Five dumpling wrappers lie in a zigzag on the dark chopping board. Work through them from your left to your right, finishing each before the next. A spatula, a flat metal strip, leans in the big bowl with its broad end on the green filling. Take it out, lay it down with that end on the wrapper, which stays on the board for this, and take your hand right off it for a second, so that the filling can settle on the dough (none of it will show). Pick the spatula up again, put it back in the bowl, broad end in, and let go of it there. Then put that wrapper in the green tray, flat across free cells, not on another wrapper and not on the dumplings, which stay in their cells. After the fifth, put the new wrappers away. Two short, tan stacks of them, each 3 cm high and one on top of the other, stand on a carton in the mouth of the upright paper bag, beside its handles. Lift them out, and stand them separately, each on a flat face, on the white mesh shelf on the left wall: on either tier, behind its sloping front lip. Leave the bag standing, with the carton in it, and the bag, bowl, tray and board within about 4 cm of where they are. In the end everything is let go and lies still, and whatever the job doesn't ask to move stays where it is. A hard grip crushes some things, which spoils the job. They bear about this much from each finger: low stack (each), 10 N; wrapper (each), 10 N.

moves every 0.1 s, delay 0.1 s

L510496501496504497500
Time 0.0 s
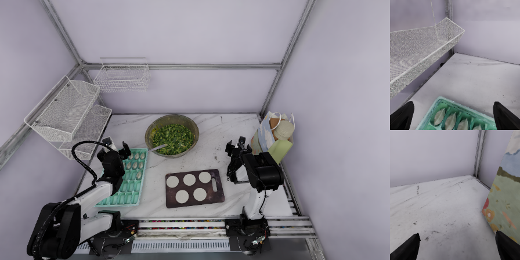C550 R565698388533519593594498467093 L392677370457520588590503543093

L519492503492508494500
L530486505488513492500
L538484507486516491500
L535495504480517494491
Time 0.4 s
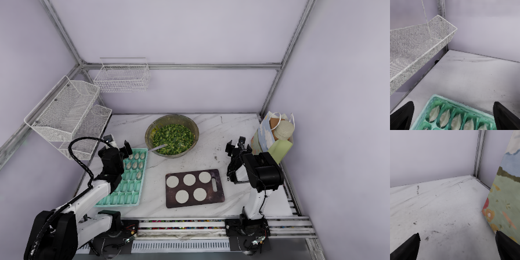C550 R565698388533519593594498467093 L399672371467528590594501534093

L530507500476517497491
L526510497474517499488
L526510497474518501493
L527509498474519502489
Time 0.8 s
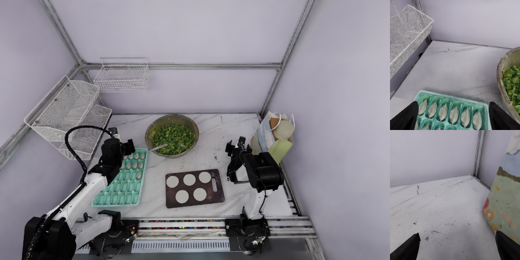C550 R565698388533519593594498467093 L406671373482548586598503518078

L528509497475520503492
L529508496475520503489
L529507496476520502493
L529506496476520502489
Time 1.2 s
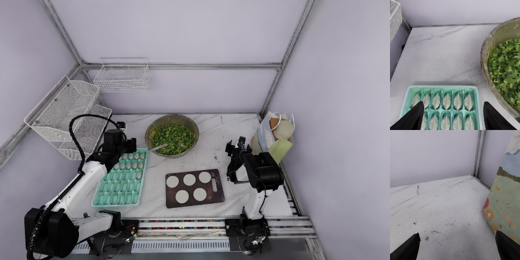C550 R565698388533519593594498467093 L414672374496566575600507500065

L529506495476520502492
L529506493476520503489
L528507492476520503492
L526507491476520503489
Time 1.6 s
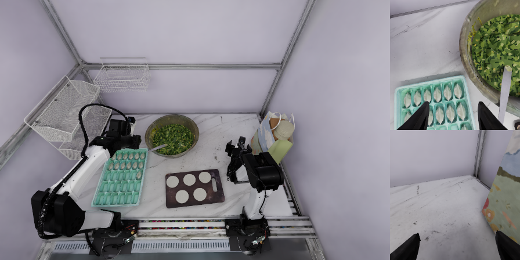C550 R565698388533519593594498467093 L422672376507581558598506480051

L524508490476520503492
L524508489476520502488
L524508488475520502491
L527509488476520505495
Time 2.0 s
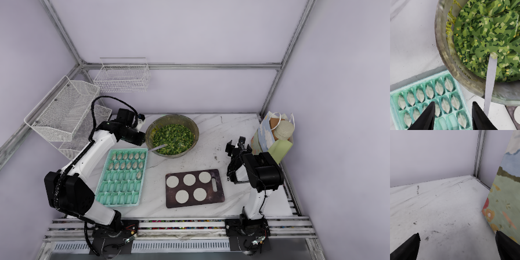C550 R565698388533519593594498467093 L429673377513591538593502463036

L527510487478518506500
L522510485482515506500
L516510484484512506500
L512508486487510507500
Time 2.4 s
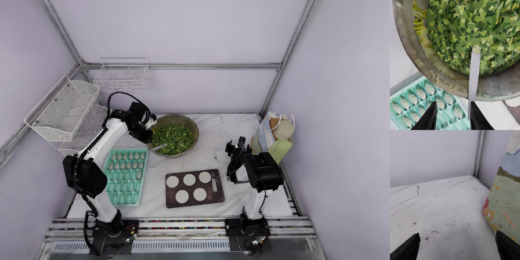C550 R565698388533519593594498467093 L437676377513597521586500449036

L512507489488510506500
L510507490490509506500
L506506491491507506500
L504506491491506506500
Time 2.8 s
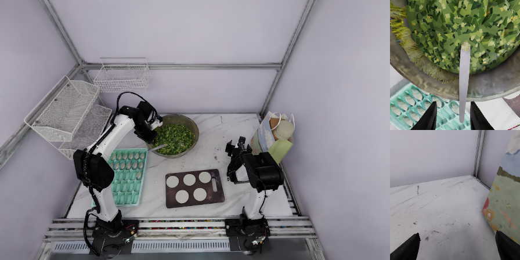C550 R565698388533519593594498467093 L442677377511599513581498442036

L504505492492506506500
L504506492492506506500
L502506492493505506500
L500504492494504505500
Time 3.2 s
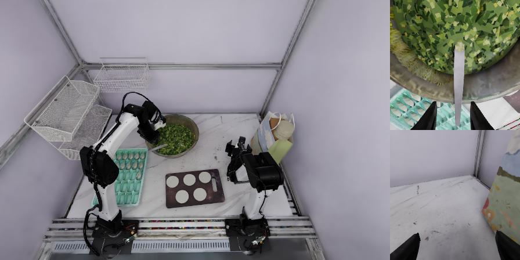C550 R565698388533519593594498467093 L444678377510599508579497439036

L497502492495503504500
L496501493496502504500
L496501493496501504500
L497502494497501503500
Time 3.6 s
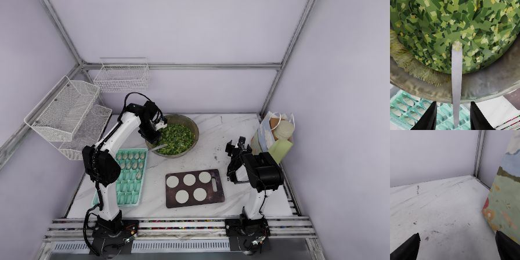C550 R565698388533519593594498467093 L444678376508599506578497437036

L497503495497501503500
L498502496498501502500
L499502498
hold
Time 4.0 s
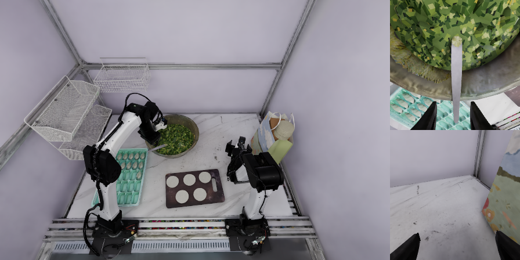C550 R565698388533519593594498467093 L444679375506600504577497437036

hold
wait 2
L503507503498500501495
L506515505496500503495
L508523506494500505500
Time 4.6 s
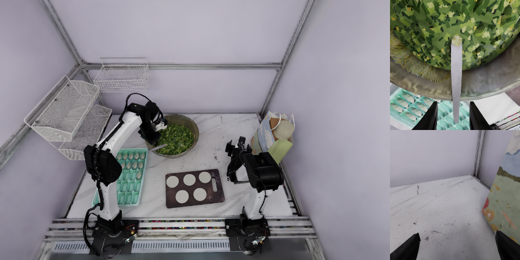C550 R565698388533519593594498467093 L444680376505600502577498436032

L508526504493500506500
L505523503494499505500
L502513502496498504500
L499510500498498502500
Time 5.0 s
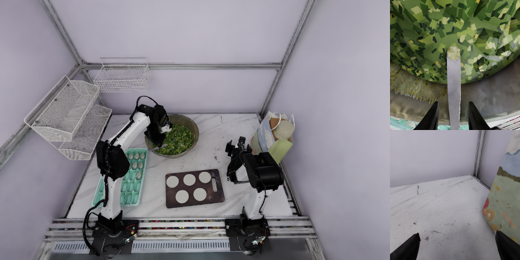C550 R565698388533519593594498467093 L447689378500600496575497434032

L499508499499498502500
L499510499
L499512498498498501500
L499513498498498501500
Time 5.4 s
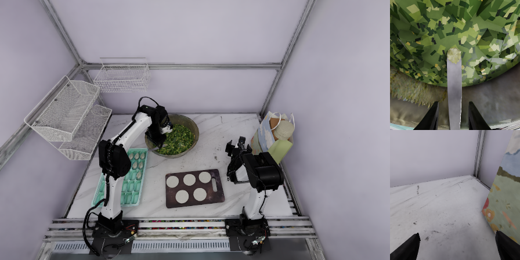C550 R565698388533519593594498467093 L447690378499600496575498434032

L499514498498498501500
L499515498498498501500
L499514498
L499511498
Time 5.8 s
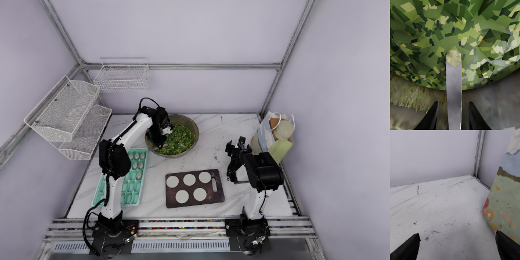C550 R565698388533519593594498467093 L447692378499600495575498434032

L499509498
L499508498499498501495
L499507497499498501495
L499507497498498501495
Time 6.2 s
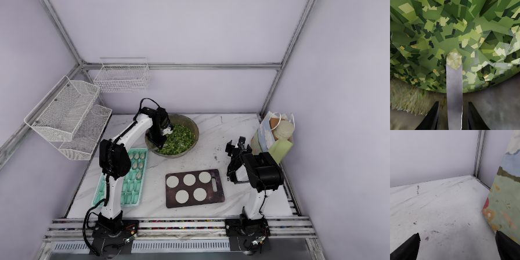C550 R565698388533519593594498467093 L448693378499600496575498434028

L499506497498498501495
L498504498499498501495
L499504498499498500495
L499503498499499500495
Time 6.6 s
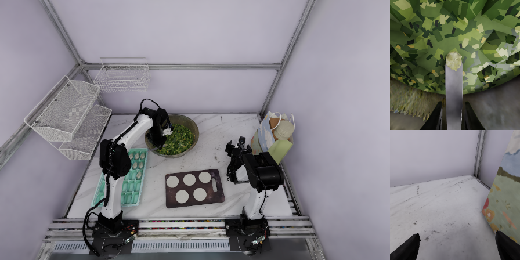C550 R565698388533519593594498467093 L447694378498600494577498436021

L500500500500499500495
L500498501500500500495
L500498501500500500495
L500498501501500499495
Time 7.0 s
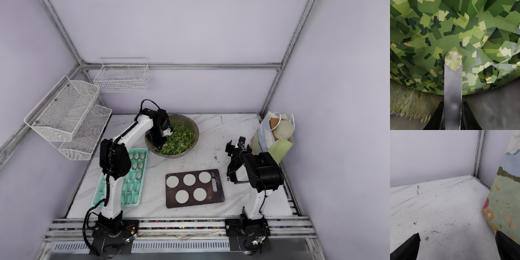C550 R565698388533519593594498467093 L447695377498600494577498436018

L500498502501500499507
L500499502
hold
hold
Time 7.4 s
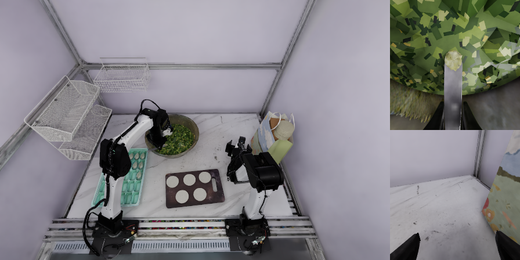C550 R565698388533519593594498467093 L447695378498600494577498436018

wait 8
L501489500502499499500
L501479501504498497500
L503463494508496494500
L506449487512493491500
L509450472512490492500
L512461462510489493500
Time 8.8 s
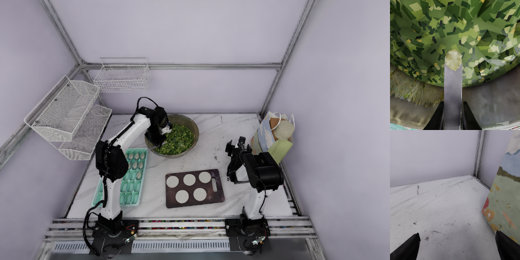C550 R565698388533519593594498467093 L447684375503600503580499440018

L517478457506488494500
L518492459504488495500
L516496461504487496500
L515495462505487496500
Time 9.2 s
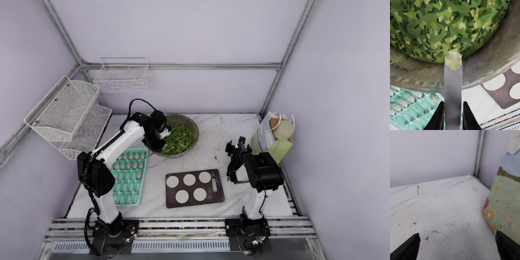C550 R565698388533519593594498467093 L452680360506600507584499446018

L515493461508487495500
L515493462509486495500
L513494463510486496500
L513501466511485496500
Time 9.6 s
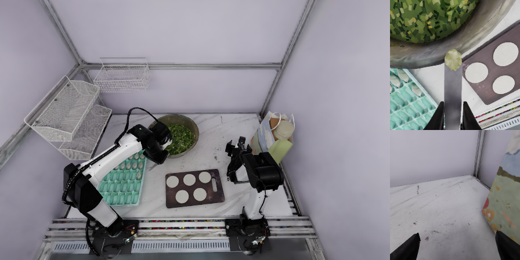C550 R565698388533519593594498467093 L458679344509599512588498452018

L511508468511485496500
L510512470511485496500
L509519478512484496500
L509525484513484495500
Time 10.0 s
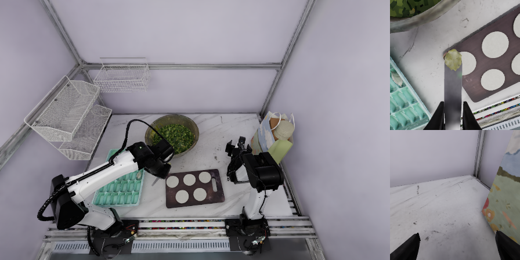C550 R565698388533519593594498467093 L461683331510598520591499459018

L507530488513484495500
L507530493513484495500
L508525499512486494500
L508521503512487494500
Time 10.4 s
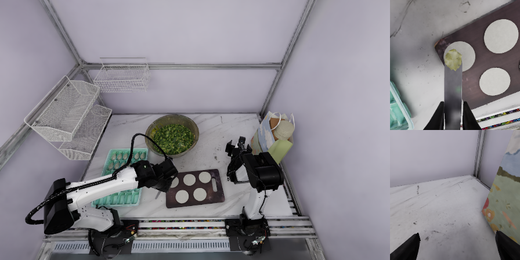C550 R565698388533519593594498467093 L462695323508596527595501468018

L506512506510490495500
L505510505509492496500
L504509505508493496500
L501511503507494498500
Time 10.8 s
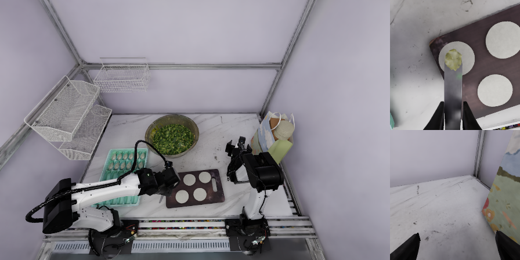C550 R565698388533519593594498467093 L464700323510594533597499475018

L500511503506495499500
L501508504506495499500
L500509504506496499500
L499510503505496500500
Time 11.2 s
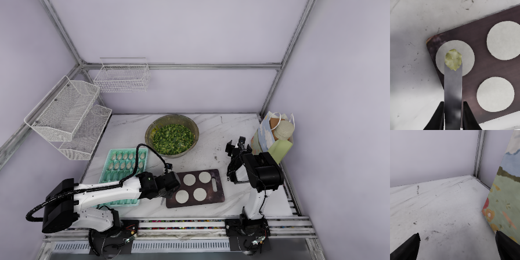C550 R565698388533519593594498467093 L465703322511593535597497477018

L498511502505496501500
L499509503505496501500
L498506504504497501500
L497504505504497501500
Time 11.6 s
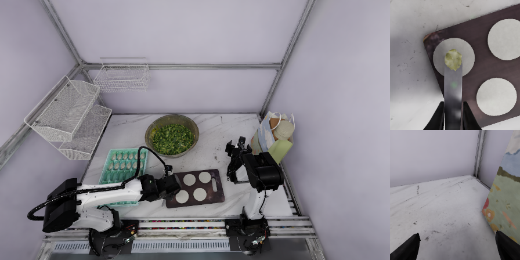C550 R565698388533519593594498467093 L465705321511592537598497479018

L497503505504498501500
L496503504503498502500
L495503504503498502500
L496502503503498502500
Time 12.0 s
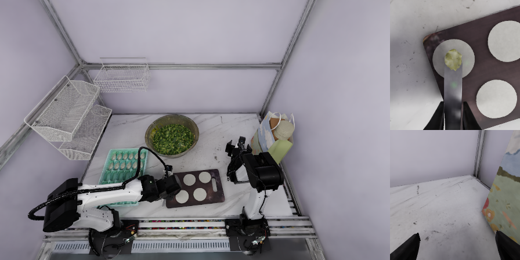C550 R565698388533519593594498467093 L465705322510592538598498480018

L497502502
hold
hold
hold
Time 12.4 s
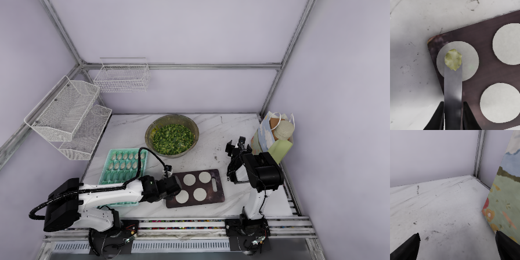C550 R565698388533519593594498467093 L464706323509591540598499481018

hold
hold
L503506499499498500500
L505511499499496500500
L505511499499496500500
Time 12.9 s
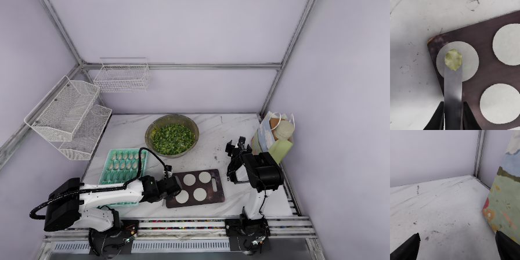C550 R565698388533519593594498467093 L465707322507591540598500482018

L505510500500496499500
L504507501501496498500
L504508501501497499500
L503508500500497499500
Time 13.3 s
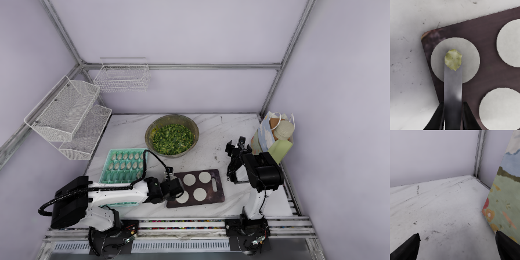C550 R565698388533519593594498467093 L466711322506591540599500485018

L503508501
L502507501
L501505500
L501503500
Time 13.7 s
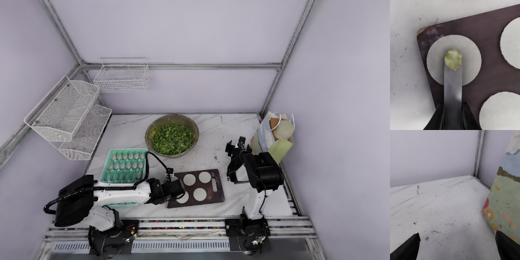C550 R565698388533519593594498467093 L467713322506591540599499487018

hold
hold
L500501500500500500515
L499501500500500501515
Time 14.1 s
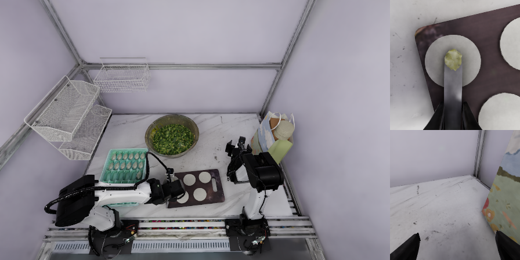C550 R565698388533519593594498467093 L467713322507591540599499487023

L499501500500500501510
hold
hold
hold
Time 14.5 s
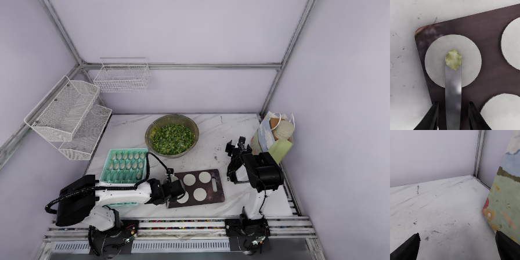C550 R565698388533519593594498467093 L467713322506591540599499487032

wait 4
L499490500
L499480500502500500500
L500471500
L503463501504500498500
L503465503503499497500
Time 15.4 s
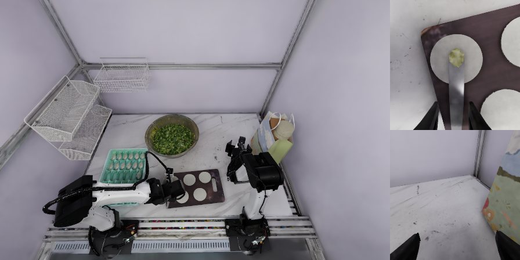C550 R565698388533519593594498467093 L467709322505591541599501487032

L501472502503499498500
L499483501
L499488501
L501490501
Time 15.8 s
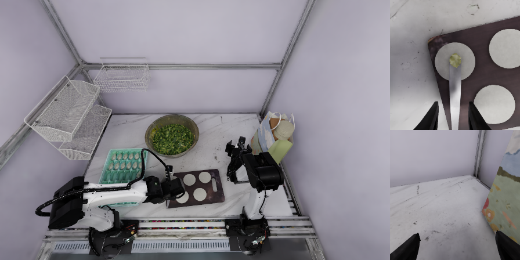C550 R565698388533519593594498467093 L466704322504590543599502487032

L503490502
L504489502501500497500
L504489502501500497500
L504490502501500497500
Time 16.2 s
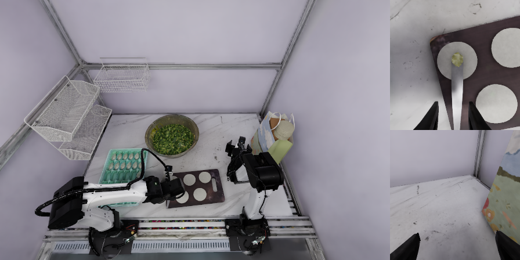C550 R565698388533519593594498467093 L466703322504590543599501487032

L503494502
L501498501
hold
hold
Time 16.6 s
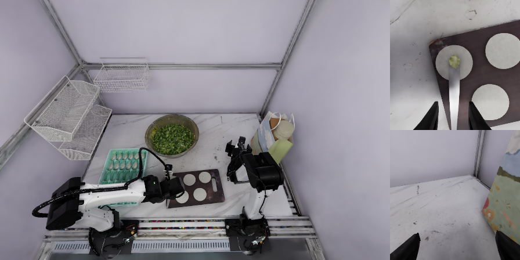C550 R565698388533519593594498467093 L467701322506590544599499487032

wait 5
L501511502
L501522503
L501533504
L498541504
L498536503
L501527503
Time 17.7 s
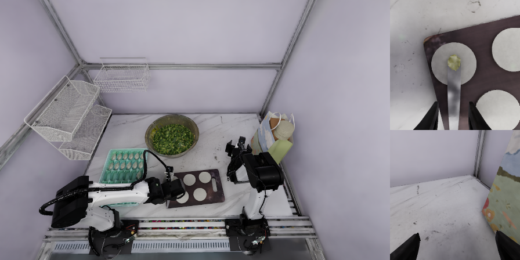C550 R565698388533519593594498467093 L467710323505590543599501487032

L502517502
L500512501
L498510500
L496510499
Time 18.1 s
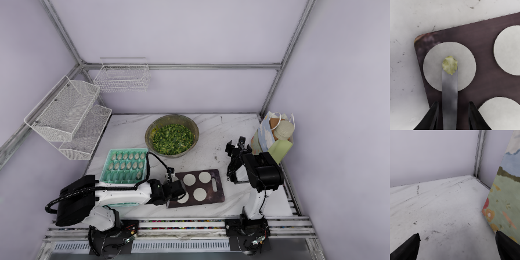C550 R565698388533519593594498467093 L468712324508589544599498487032

L495510499
L494510499
L494509499499501502495
L497506499499501501495
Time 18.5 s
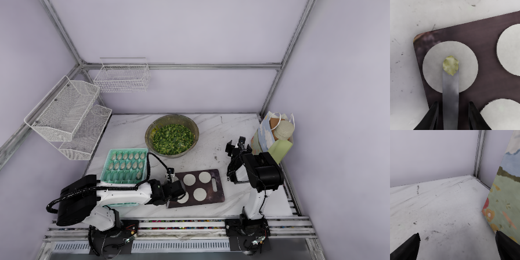C550 R565698388533519593594498467093 L468713324507589544599499487031

L497505499499500501495
L497505498498500501495
L497505497498500501495
L497505497498500501495
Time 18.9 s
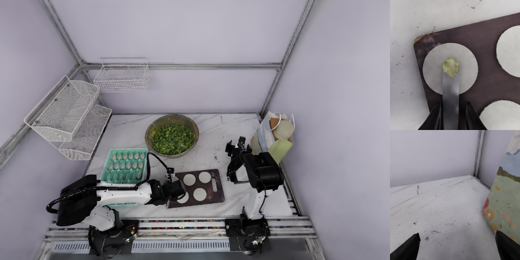C550 R565698388533519593594498467093 L468713324507589545599499487024

L497505496498500501495
L497505496498500501495
L497505496497500501495
L498505496497500501495
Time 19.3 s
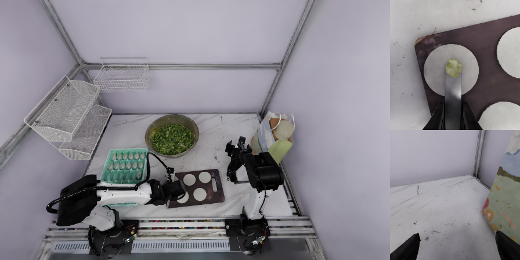C550 R565698388533519593594498467093 L468713325507589546599499487019

L498505496497500501495
L498505495497500501495
L498498495497500501507
L498490495
